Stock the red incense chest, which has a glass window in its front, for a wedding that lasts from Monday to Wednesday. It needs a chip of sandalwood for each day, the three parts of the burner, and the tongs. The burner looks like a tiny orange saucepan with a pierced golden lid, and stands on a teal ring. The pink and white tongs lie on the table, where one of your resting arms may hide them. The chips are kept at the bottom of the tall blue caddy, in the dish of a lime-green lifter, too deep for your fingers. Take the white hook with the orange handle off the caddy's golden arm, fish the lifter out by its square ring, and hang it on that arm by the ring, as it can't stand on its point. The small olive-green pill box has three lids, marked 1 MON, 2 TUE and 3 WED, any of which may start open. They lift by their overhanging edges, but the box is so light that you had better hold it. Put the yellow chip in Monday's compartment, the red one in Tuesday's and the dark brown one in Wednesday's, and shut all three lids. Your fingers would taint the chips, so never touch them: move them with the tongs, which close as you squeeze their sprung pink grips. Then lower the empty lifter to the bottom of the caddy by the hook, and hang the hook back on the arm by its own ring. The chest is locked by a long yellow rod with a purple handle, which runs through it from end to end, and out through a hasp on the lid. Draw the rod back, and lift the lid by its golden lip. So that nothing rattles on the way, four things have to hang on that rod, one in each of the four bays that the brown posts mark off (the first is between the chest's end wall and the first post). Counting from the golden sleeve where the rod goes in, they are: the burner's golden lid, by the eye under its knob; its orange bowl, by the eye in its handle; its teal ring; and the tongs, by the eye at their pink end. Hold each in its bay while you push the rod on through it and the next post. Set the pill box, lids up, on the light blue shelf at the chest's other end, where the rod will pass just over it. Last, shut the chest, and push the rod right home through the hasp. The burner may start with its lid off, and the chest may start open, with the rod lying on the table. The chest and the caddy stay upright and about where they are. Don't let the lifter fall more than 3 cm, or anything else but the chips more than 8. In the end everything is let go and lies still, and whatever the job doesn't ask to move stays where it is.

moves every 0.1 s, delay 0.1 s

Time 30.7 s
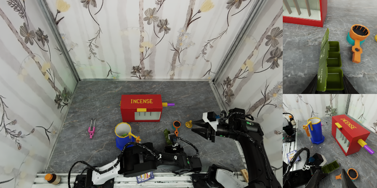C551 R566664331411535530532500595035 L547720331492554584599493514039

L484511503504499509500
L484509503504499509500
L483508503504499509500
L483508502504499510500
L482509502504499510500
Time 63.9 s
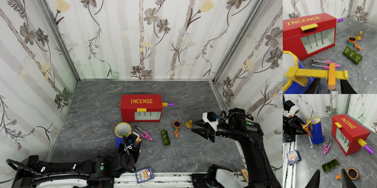C551 R566665331411535530533500595035 L500687322546536581587501450035

L503502501
hold
hold
L500502500
L500503500
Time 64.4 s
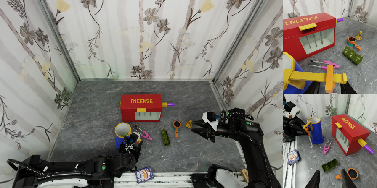C551 R566665331411535530533500595035 L501688323546536581587500450035

L500503500
hold
hold
L500500500500500500470
L500500500500500500470
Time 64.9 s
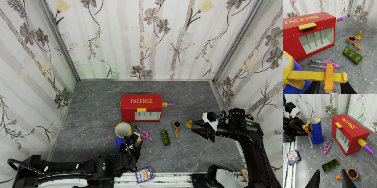C551 R566665331411535530533500595035 L501688322547536581587501450027

L500500500500500501486
L500500500500500501494
L500500500500500500494
L499500500500500500494
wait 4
L500498500
L500497500
L500496500501500499490
L500494500
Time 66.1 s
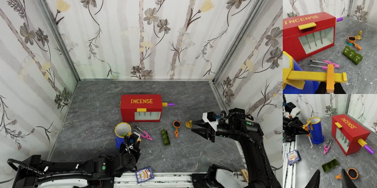C551 R566665331411535530533500595035 L501688322547536581586501450012

L501494500
L501495500
L505496497500501500490
L509496495500502500490
L512496492500503501490
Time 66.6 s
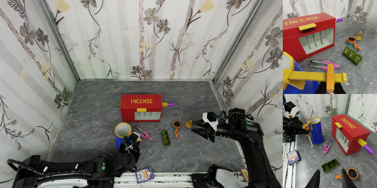C551 R566665331411535530533500595035 L501688322547536581586501450012

L515494491500504501490
L516494489500505501490
L517494489500505501490
L521491486499506501490
L527487484499508501490
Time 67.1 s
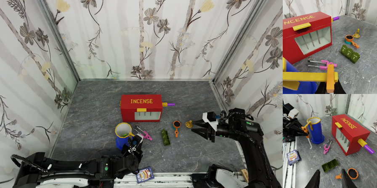C551 R566665331411535530533500595035 L504689320548537580585505447012

L528471488498505499490
L528455493498503496490
L528445495498502494490
L513448506499505495490
L500453515500508496490
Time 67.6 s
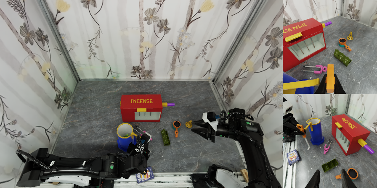C551 R566665331411535530533500595035 L513678319551539577582505443012

L493471514500509500490
R491498500500500499500 L493472512500512501490
R482496501500500497500 L497471509500516501490
R473495502499501495500 L496468512500517500490
R471495507497504493500 L496465511501519498490
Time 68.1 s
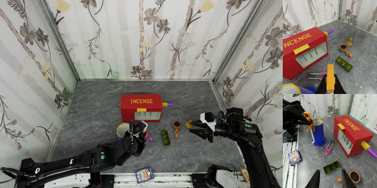C551 R561663329411536527529499596035 L507668327556539573579503438012

R469495513495507492500 L499466508501520498490
R467495518495509491500 L500466506501521498490
R465492520497510491500 L501466505502521498490
R464488523499512491500 L501465504502521497490
R475483525502512494500 L505472499502518497490
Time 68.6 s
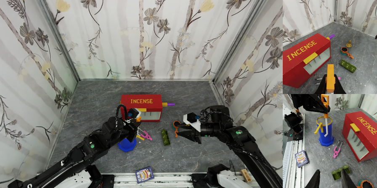C551 R545664325414548518523503597035 L501660336564540565570502429012

R474480525504512494500 L506474498502518497490
R470479523505511494500 L505473499502517497490
R464477520505508494500 L502471503502516497490
R461477520505508495500 L500468505503515497490
R462477521504509495500 L501468503503517497490
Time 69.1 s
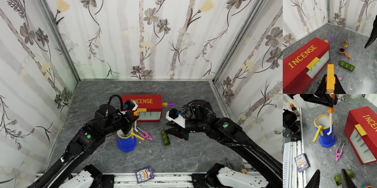C551 R532663327422560518525505597035 L499655340572541556561501421012

R459477519504508494500 L500468504503517497490
R472480517504508497500 L503474499503514497490
R473482515504508496500 L500476498503515497490
R470483513503507495500 L495475499502516497490
R461479512502506495500 L490472505502515497490
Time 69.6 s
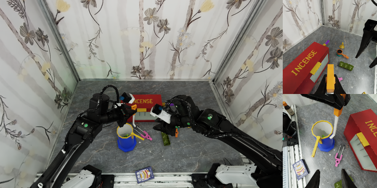C551 R518660330429568519528503596035 L496649344579540547551500414012

R460481513502506495500 L484478499502515497490
R467485512501506495500 L481486489502515497490
R472485510502506495500 L480491484501513497490
R480487509502505497500 L488491484501512497490
R490489508503505499500 L493491484501511497490
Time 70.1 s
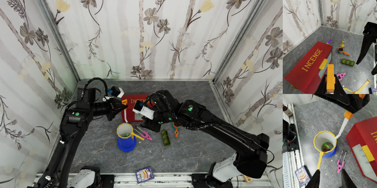C551 R503656331436575518529502596035 L485645348582540541545500411012

R497491508503504501500 L495492485501510497490
R498490508504504502500 L494493486501508497490
R496488508504503503500 L495493488501507497490
R495487508504503504500 L497493489501506497490
R495487508505503504500 L498492490501506496490
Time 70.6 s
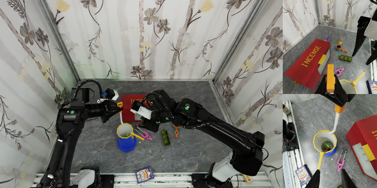C551 R502657331439577518531502595035 L480647345584540537541501409012

R495488507504502504500 L498491490501505496490
R495490506503502503500 L497491491501505496490
R495492504503501503500 L499491492500505496490
R496495503 L502490493500505496490
R497500501 L505489493500505496490
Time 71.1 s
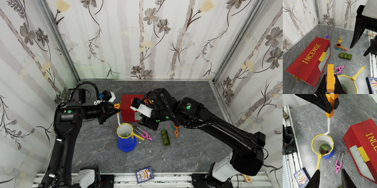C551 R502653333437574523533499594035 L477648344584540537540501408012

R499502500 L506488494500504496490
R500503500 L505488495500504496490
R500503499 L505488495500504496490
R501503499 L505490495500503496490
R501503499 L504494496500502497490
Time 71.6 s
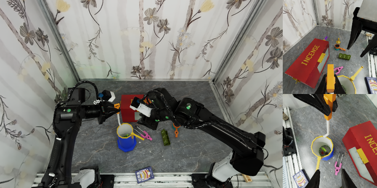C551 R501653333436573523533499594035 L478646343585539535537501407012

R501504499 L502498498
R501503499 L501499499
R501503499
R501503499
R501503499
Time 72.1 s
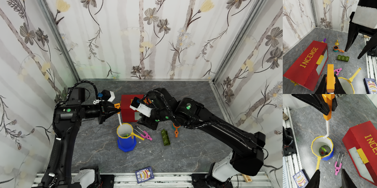C551 R501653333436573523533499594035 L478645342587537534536501407012

R501503499
R500502500
R500501500
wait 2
L503502498500495499490
L506504496500490498490
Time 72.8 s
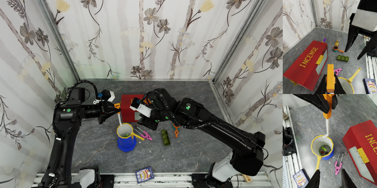C551 R501654333437574523533499594035 L478645342587537534537500407012

L506509497500488498490
L504512502500487499490
L500517511500489500490
L497522515499492501490
L496525514500494502490
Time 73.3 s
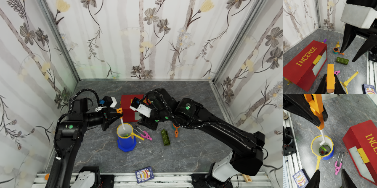C551 R501654333437574523533499594035 L481648338585534541544498410012

L497527512501496502490
L497528510502496502490
L497525508503497502490
L497520508503497502490
L497512508504497502490
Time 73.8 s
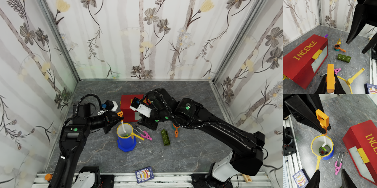C551 R501654333437574523533499594035 L481658339584534542546495411012

L497511508503497503490
L497511507503497503490
L497513507502497503490
L498515506502498502490
L498514506502498502490
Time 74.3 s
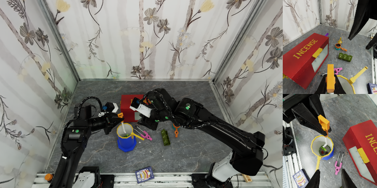C551 R501654333437574523533499594035 L481661340584534543547496412012

L498514506502498502490
L498509506503498502490
L498506505503498502490
L498504505502498502490
L498504505502498502490
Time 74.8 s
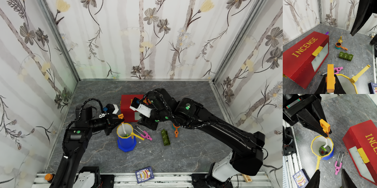C551 R501654333437574523533499594035 L481664340584534543547497412012

L498505505501498502490
L498505505501498502490
L498505504501498502490
L498505503
L499503502
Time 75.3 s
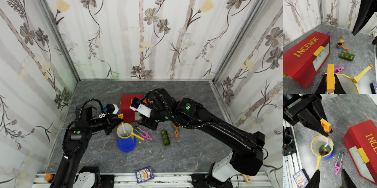C551 R501654333437574523533499594035 L481664341583534544548498412012

hold
hold
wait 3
L500504500
L500508500
L501511500
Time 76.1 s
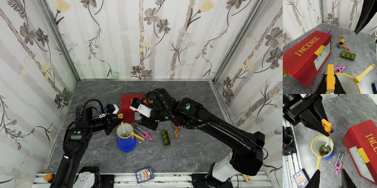C551 R501654333437574523533499594035 L480665341582535545549499413012

L501512500
L501510500
L500508500
L500506500502500501490
L500505501
